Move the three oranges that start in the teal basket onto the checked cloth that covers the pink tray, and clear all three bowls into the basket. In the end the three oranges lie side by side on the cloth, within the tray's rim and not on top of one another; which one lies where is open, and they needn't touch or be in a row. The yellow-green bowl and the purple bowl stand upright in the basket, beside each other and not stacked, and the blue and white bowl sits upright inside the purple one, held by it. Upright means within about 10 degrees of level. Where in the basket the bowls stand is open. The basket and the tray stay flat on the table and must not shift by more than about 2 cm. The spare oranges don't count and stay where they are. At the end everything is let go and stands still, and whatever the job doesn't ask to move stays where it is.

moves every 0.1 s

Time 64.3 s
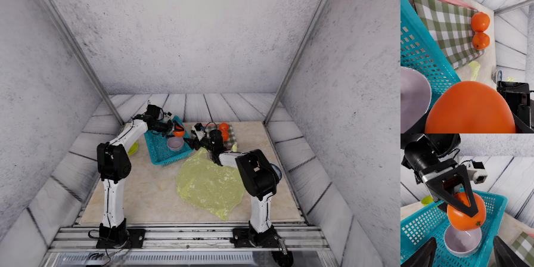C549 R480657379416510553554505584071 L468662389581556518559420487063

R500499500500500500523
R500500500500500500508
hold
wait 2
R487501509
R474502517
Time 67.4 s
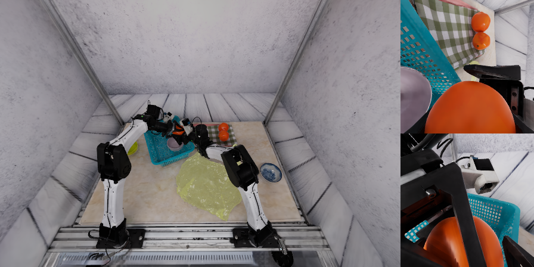C549 R463660391416511553554506584094 L468662389580557518559420487063

hold
hold
hold
hold
hold
R501502499
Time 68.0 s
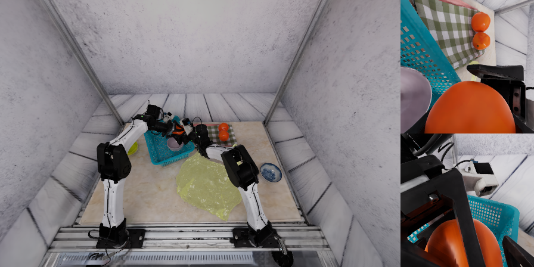C549 R463659391416509554554505584094 L468662389580557518559420487063

R501502499
R501502499
R501503499500500499460
R500503499500500499460
R500502499500500499473
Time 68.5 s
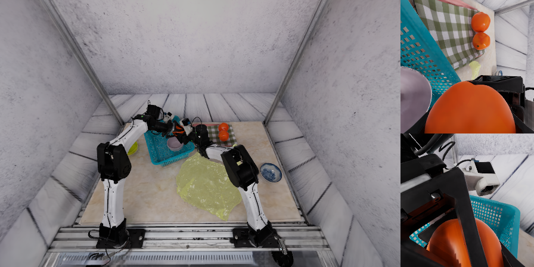C549 R463659391416509553554505584064 L468662389580557518559420487063

R501501500500500499486
R501501500500500499486
R501501500500500499486
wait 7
L500500500500500500532
L500500500500500500532
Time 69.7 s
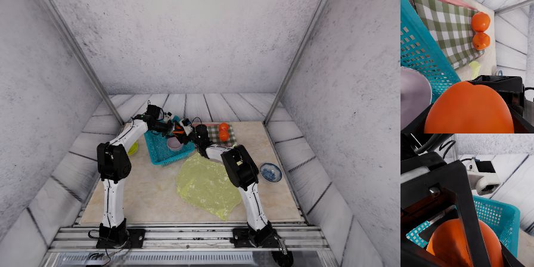C549 R463660391416510553554504584064 L468662389580557518559420487083

L500500500500500500522
R499495501
R499492501
R500492502
R500492502 L488483496501500500500
R499492501 L475467492503500500500
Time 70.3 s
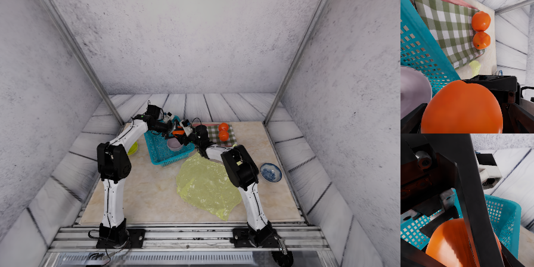C549 R463662390416512553554504584064 L468662389580557518559420487094

R510483504500501501490 L453461488504496506500
R521475508500501499490 L433453488506491512500
R536471516496503494490 L417456486507488517500
R549465523493505490490 L411466485507487520500
R553468527492506488490 L409484484506487522500
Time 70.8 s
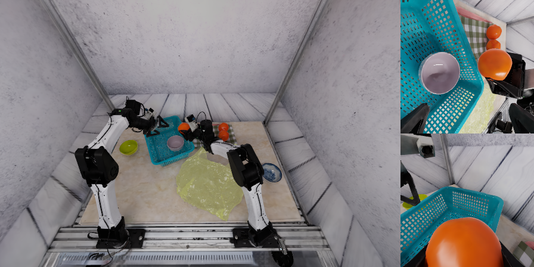C549 R474657397420520557559506581064 L441652386568567530572430494094

R550479524491506487490 L409500483503487522500
R540510523487507485490 L410514482501488522500
R533537524484508484490 L411517485501488522500
R524561530482509483490 L412521486502488522500
R520585536480511481490 L413522488504488523500
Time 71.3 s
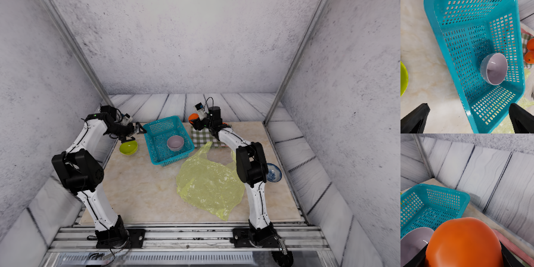C549 R488655411431535564569504572064 L406661380544582538585449511094

R524600532479512480490 L414522491505489523500
R531600525479513480490 L414521495507489523500
R533582515485511483490 L416518498508489523500
R530561511491510487490 L419516497508488524500
R519540507496506491490 L436510501508489523500
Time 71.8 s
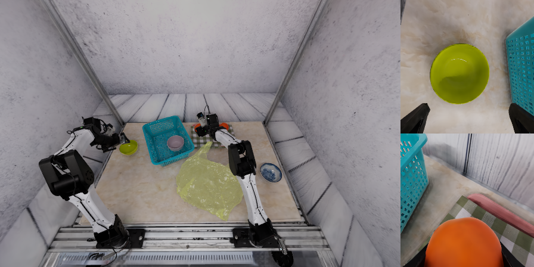C549 R496686420450559563579502561064 L376676375518589543592470526094

R509528507498503495490 L451507504508490522500
R504520504499500497490 L469496507508494517500
R502514503 L479487507508496512500
R502508502 L487480508507498508500
R502506502 L491480506506499506500
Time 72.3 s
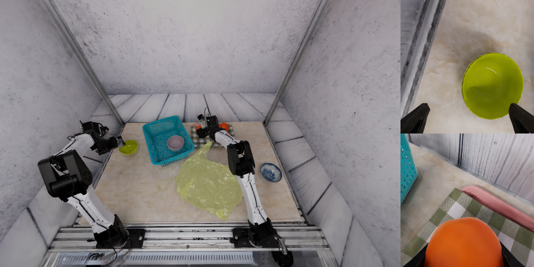C549 R497691421452561563580501560064 L367681376503589546593481530094

R501506502 L493482503505499505500
R502506502 L494482503505499504500
R501506502 L495484502504500504500
R502505502 L497490501502500502500
R501502501 L498498500
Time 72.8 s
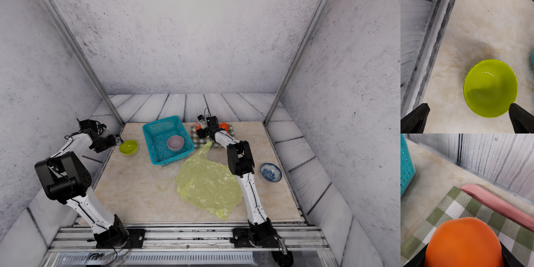C549 R498693421453562563580500560064 L366676376500587550594483530094

L499502500
L499503500
L499502500
L499502500
L499502500
L499502500
L500502500
L501503500
L501504500
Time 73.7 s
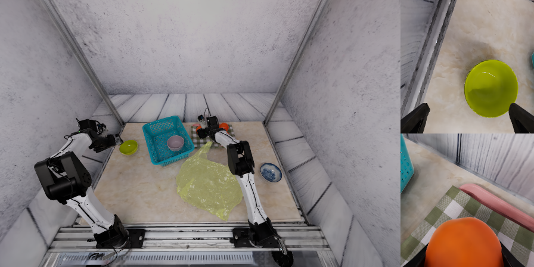C549 R498693421453562563580500560064 L366676376499587550594483530094

L501504500
L501503500
L501504500
L500503500
L500503500
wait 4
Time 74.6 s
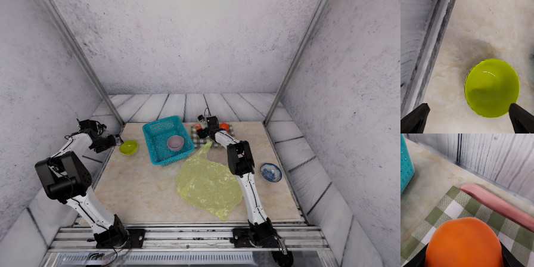C549 R498693421452561563580500560064 L366677376500587549594483530094

R500499500500501500531 L500499500501500500460
R500499500500501500531 L500500500501500500460
R500499500500501500522 L500500500501500500460
L500499500501500500479
L501500500501500500488
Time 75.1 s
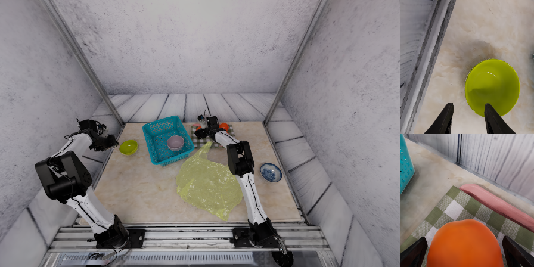C549 R498693421452561563580500560094 L365677376500587549594483530035

hold
hold
hold
hold
R504474497502500500500 L502511503
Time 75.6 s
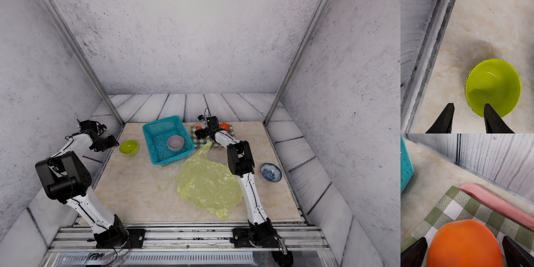C549 R498693421453562563580500560094 L366678376500587550594483530034

R506449493504500501500 L503524507
R513423481502500498500 L504537510
R518404471499500496500 L505547514
R528410457497499493500 L504544513
R537430446494499491500 L504535512
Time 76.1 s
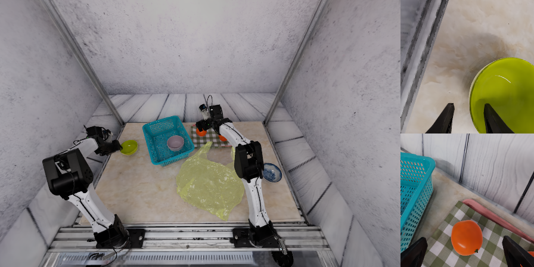C549 R502662414454559566580497559094 L366691378500587549594483530034

R545458436492499489500 L504518511
R550481431490498489500 L502508509
R551494429490497489500 L503505506
R550495430492497490500 L503507503
R549493430495496492500 L504508502
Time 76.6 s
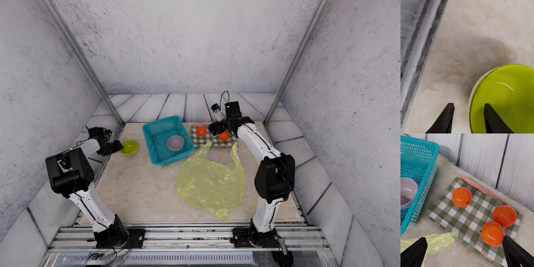C549 R522648389461568562581492559094 L365692380499586551594483530034

R547491430497494493500 L504508501
R547494430498493493500 L504508501
R546499430498493493500 L502506500
R545510430497493493500 L500503499
R545517430496492494500
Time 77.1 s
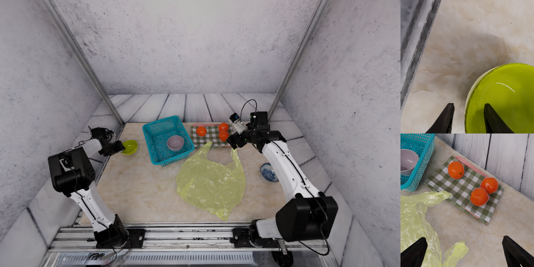C549 R544642364467569564580484558094 L367694380500587550594483530034

R545527432496491494500
R545534434496491494500
R543542437496490495500
R542546440496489495500
R540549444498488496500
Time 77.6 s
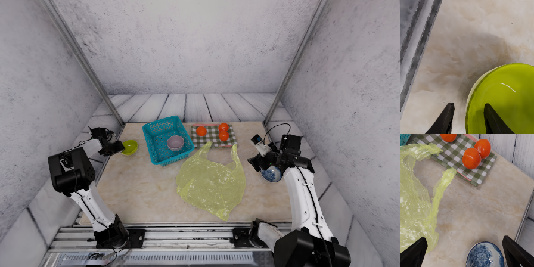C549 R569654341475573563579478557094 L367694380499587550594483531034

R538549446500486496500
R532548453502485496500
R528546459504485496500
R514542473505484497500
R505540483505485498500
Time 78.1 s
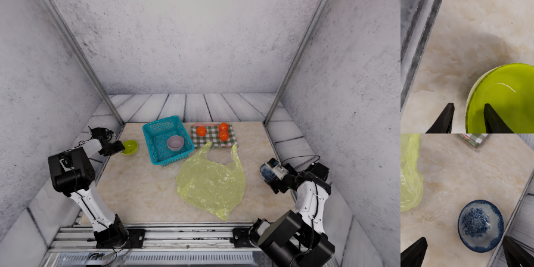C549 R589671325478575562575472560094 L367694380499587550594483531034

R495525493505487499500
R491512498505490500500
R491504499504494502500
R489504498502496504500
R488505497501497506500
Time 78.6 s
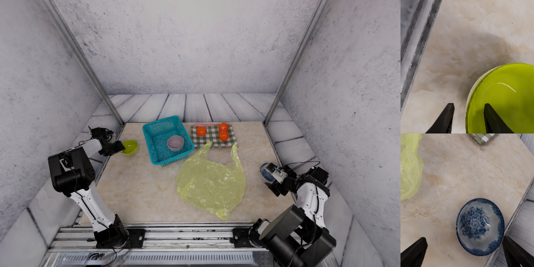C549 R589675325477574563568465565094 L367694380499587550594483531034

R488506496500497506500
R489505496500498506500
R492503497499498505500
R494503497499499504500
R496502498
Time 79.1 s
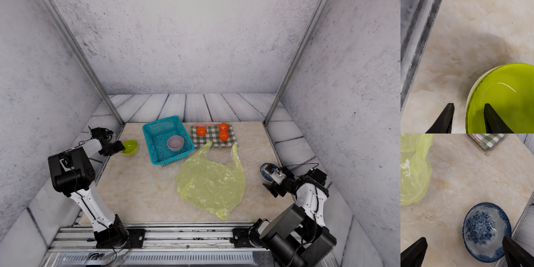C549 R587676324472572563568468566094 L367694380499587550594483531034

R499501498
hold
hold
hold
hold
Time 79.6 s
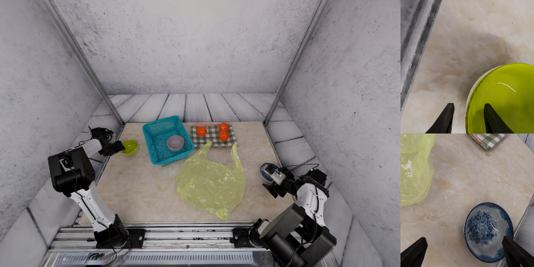C549 R586676323471572563568469566094 L367694380499587550594483531034

R501500500500500499460 L500499501500500500466
R500500500500500499460 L500499501500500500466
R500500500500500499460 L500499500500500500486
R500500500500500500479
R500500500500500500487
